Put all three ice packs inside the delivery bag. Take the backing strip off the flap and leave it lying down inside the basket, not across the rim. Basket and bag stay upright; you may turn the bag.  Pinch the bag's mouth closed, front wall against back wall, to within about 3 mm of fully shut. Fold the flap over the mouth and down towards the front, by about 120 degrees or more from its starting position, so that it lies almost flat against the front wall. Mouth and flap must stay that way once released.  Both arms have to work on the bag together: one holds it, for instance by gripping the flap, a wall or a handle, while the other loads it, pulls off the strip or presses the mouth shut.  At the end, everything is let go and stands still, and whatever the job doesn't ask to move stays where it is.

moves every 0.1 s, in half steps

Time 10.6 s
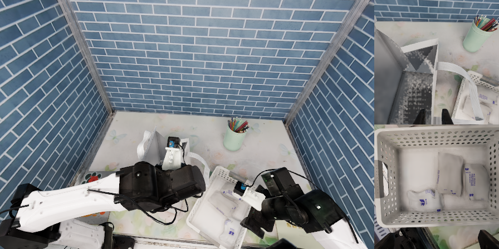C547 R555658296466591522554500584093 L496626322518560578598493483018

L491516496504498509500
L491514496505498507500
L491506498505498505500
L490504500505498505500
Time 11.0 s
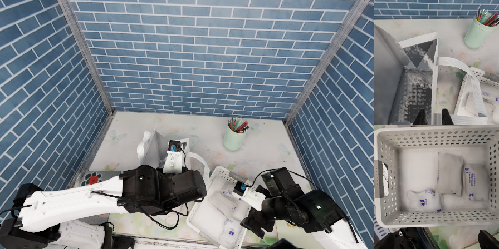C547 R555658296466591522554500584093 L496628321517561577598495483018

L490498502505496505500
L490496502507496505500
L490496502507496505500
L490496502507498505500
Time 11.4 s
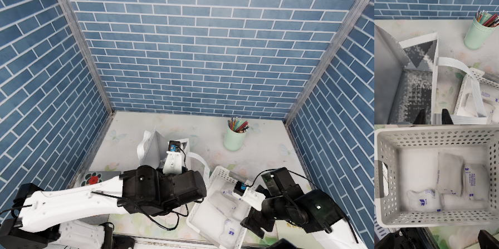C547 R555658296466591522554500584093 L496628321517561578598494483018

L488498502505498505500
L490500502503498506500
L492502501
L494502501
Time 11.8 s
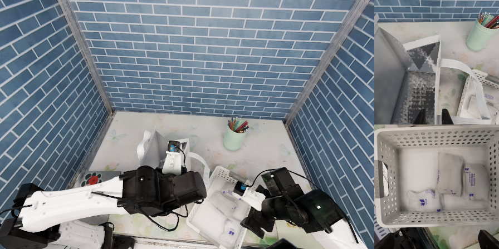C547 R555658296466591522554500584093 L495628322515559579599496484018

hold
hold
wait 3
L502516500486502503500
L506532497472504505500
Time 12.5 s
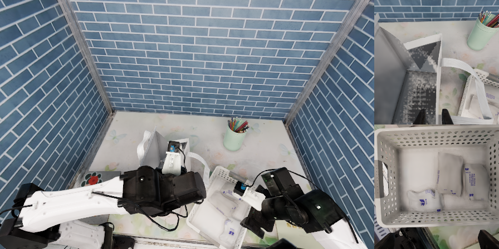C547 R555658296466591522554500584093 L495629322514561578599497484018

L510544498462506505500
L518546499458506504500
L522536500467506498500
L525526502479506494500
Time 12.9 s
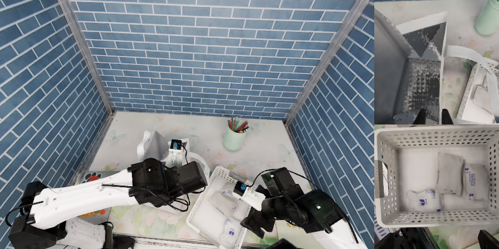C547 R555658296466591522554500584093 L495636323511573568599499486018

L522516500486506492500
L518516501491506494500
L514520499493504497500
L510522498494504499500
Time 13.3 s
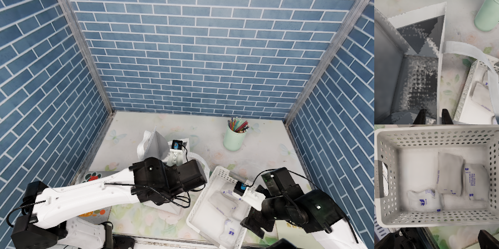C547 R555658296466591522554500584093 L495638323512575565599498485018

L510520498495504497500
L510520500495504497500
L508514501495502497500
L510504500497502494500
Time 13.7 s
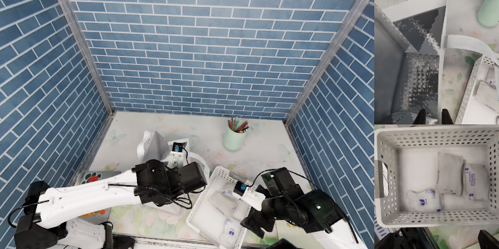C547 R555658296466591522554500584093 L495642323511576564599499485018

L510498500497502494500
L510498500497502494495
L510498500497502494495
L510500500497502494493
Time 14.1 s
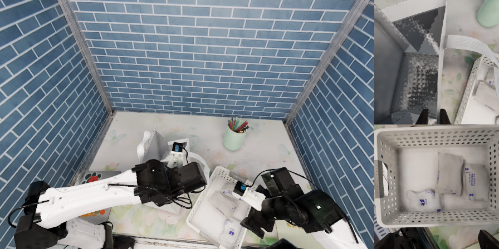C547 R555658296466591522554500584093 L495642323511576564599499485012

L508498501497502494495
L506498499
L504498499
hold
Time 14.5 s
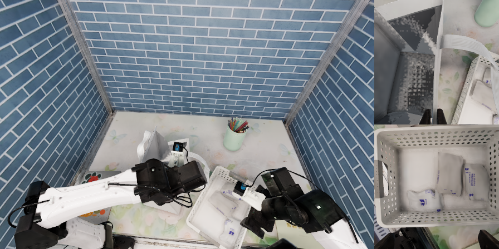C547 R555658296466591522554500584093 L496642323513576563599497484007

hold
L500498500502500500495
L500498500502500500495
hold
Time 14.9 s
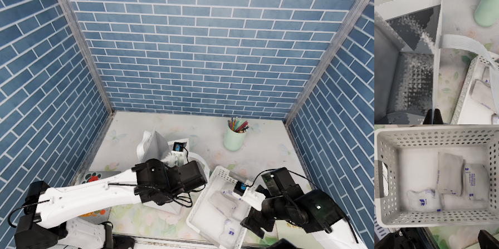C547 R555658296466591522554500584093 L496642323513577563599496484001

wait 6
L496498501
L496498501
L496498503
hold
hold
hold
hold
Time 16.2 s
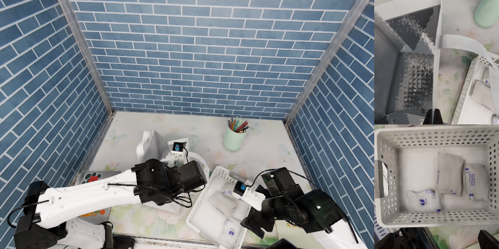C547 R555658296466591522554500584093 L496642323513576564599496484001

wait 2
L500494500
L502488502500498500500
L503486508500492500500
L506486511500488500500
L511488516500484500500
L512498520498480502500
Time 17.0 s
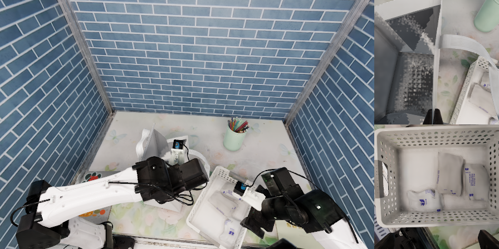C547 R555658296466591522554500584093 L497639324512575565599496486001

L511502524496476503500
L509502527498474502500
L507502527498472502500
L507502527498472502500
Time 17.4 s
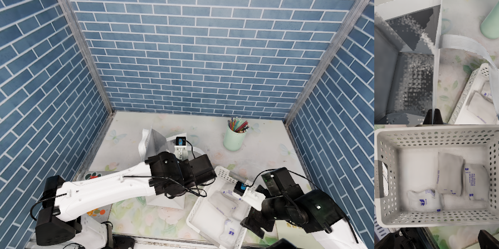C547 R555658296466591522554500584093 L499639328504576565600496498001

L505504526498472502500
L502504524498474502500
L499506516498480502500
L499504516498482502500
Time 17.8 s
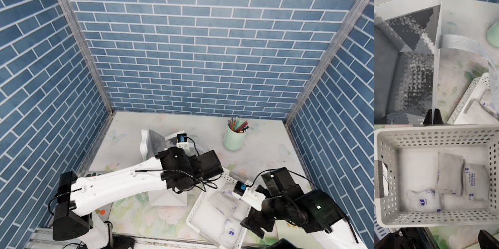C547 R555658296466591522554500584093 L501639331498576565600496508001

L499504516498482502500
L501504516499484504500
L501508514499486504500
L500508510499490504500
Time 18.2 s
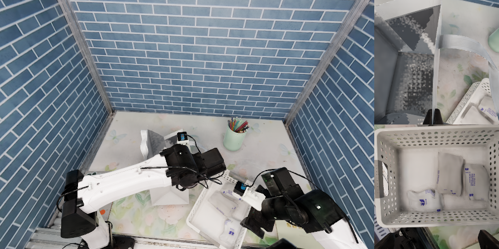C547 R555658296466591522554500584093 L501639333495576565599495513001

L497508507499492504500
L497508507499494504500
L499512506499496504500
L499512506499496504500
L499514506499496504500
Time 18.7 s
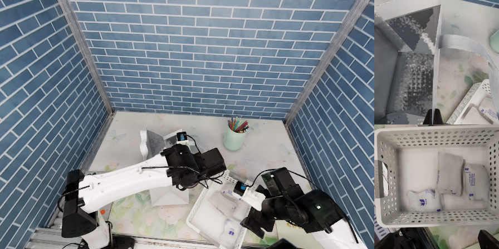C547 R555658296466591522554500584093 L501639333494575565599495514001

L497516505497496507514
L497516505497496507514
L497516505497496507510
L499516504497496505500
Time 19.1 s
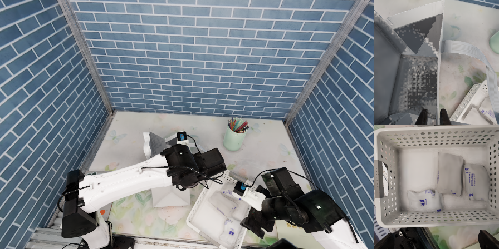C547 R555658296466591522554500584093 L501639333494575566599495515014

L499516504497496505500
L498516502497496505500
L500512500
L500506500
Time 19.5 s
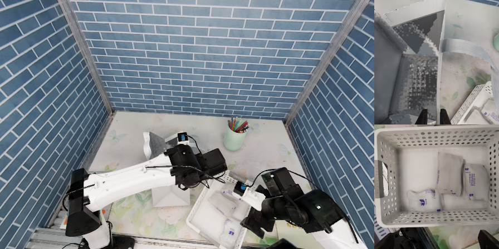C547 R555658296466591522554500584093 L501641334492576565599497516014

hold
hold
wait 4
L502496500
hold
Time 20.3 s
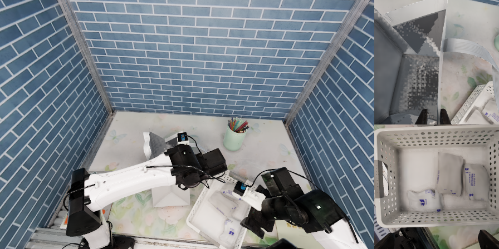C547 R555658296466591522554500584093 L501641334491576565599497517014

hold
hold
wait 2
R498524498494498487500 L499484494508500501500
R495546495487496472500 L501468492517500503500
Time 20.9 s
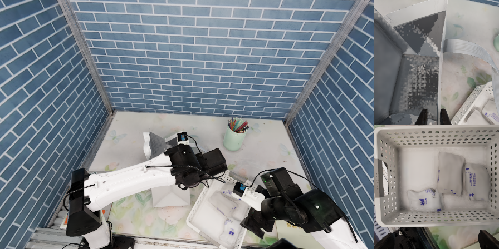C547 R554658296468593520552499586093 L501640334491575565599497517014

R492566491481494461500 L498452488527498505500
R496578491479498455500 L496442489534498506500
R502582489479500455500 L493440485534500508500
R502578489481500455500 L493438483530504509500
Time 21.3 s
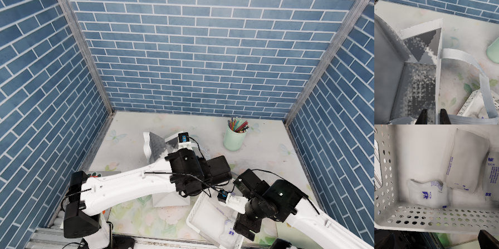C547 R551670294489599505544501590093 L501633331491566575599496516014

R502574489484498458500 L487438464523516504500
R502568487485496460500 L480438445516528501500
R506554491488500468500 L474448446510528500500
R510550488488500470500 L459448443508534499500
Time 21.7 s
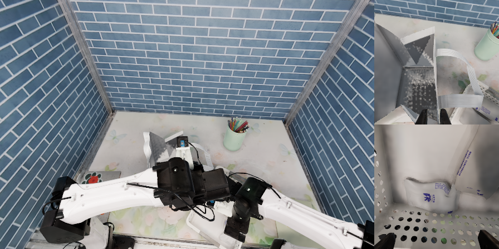C547 R549679293506600496540501592093 L500625323501561579600494503014

R511548484486498468500 L453458444508538501500
R513540483487496474500 L461476456507532503500
R516526487492500481500 L459476455506536501505
R517510491498502490500 L455480455506540499505
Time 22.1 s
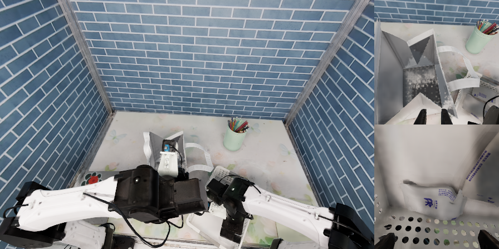C547 R548684292516598492538501592093 L492619315515559579599494486018

R517504491499502492500 L463492464504534501500
R518504489497502492500 L455490466506538497500
R518504489497502492500 L449496469506542497500
R518504489497502492500 L458506473504538499500
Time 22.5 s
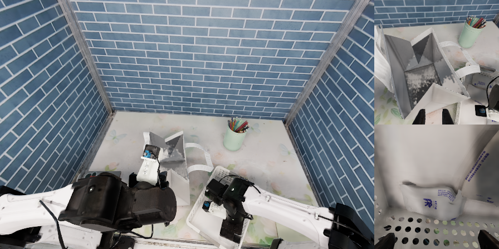C547 R548684292516598492539501592093 L482618311529556577595493470019

R518504489497500492500 L451502478505538495506
R515502491497500494500 L450508483505540495506
R511500494 L454518484506538499500
R507498495 L449516489508536497500
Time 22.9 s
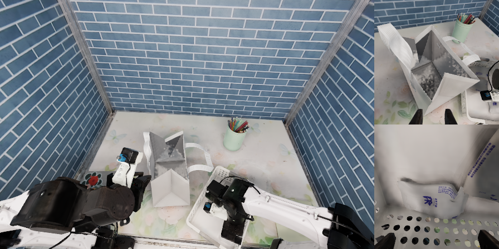C547 R550685291518598492539501592093 L472618309541554574590491456024

R506498497 L448518493511534496500
R504498497 L458524495510530500500
L461518497514526499507
L463512499516522499507
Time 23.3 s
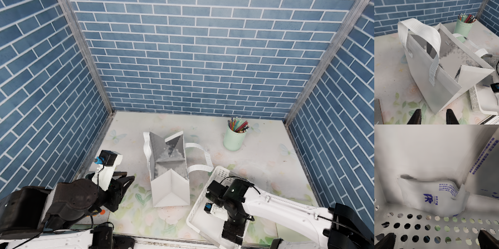C547 R550685290519598491539501592093 L457621310547550573586492450029

L473508499518520501506
L487498496521522502500
L515488495521530504500
L529484501520530507500
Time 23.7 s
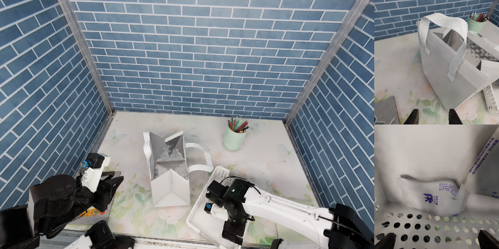C547 R550685290519598491539501592093 L448624312541548577589498454033

L536478508519530505500
L543474514519534505500
L546474526519534503500
L545474536518536501500
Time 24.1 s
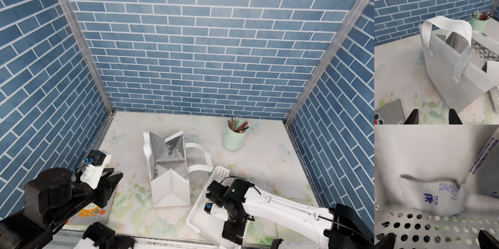C547 R550685290519598491539501592093 L448623315540548578588503452033

L547470544518540497500
L543468547519542494500
L539464548523546490500
L532460543526544487500
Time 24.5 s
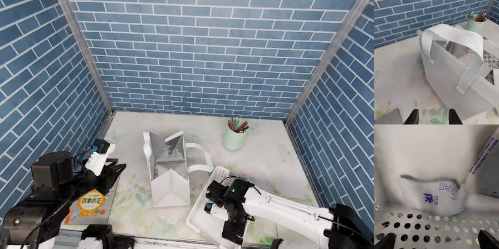C547 R550685290519598491539501592093 L448623323546548575585501447033

L528460531526540487500
L526464520524534489500
L521470514523528492500
L513474514521520492500
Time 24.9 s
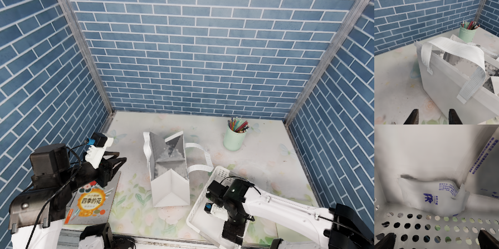C547 R550685290519598491539501592093 L449621327554543572580499440033

L507480515517516493500
L505484515515514495500
L503488516513514495500
L503488516513512495500
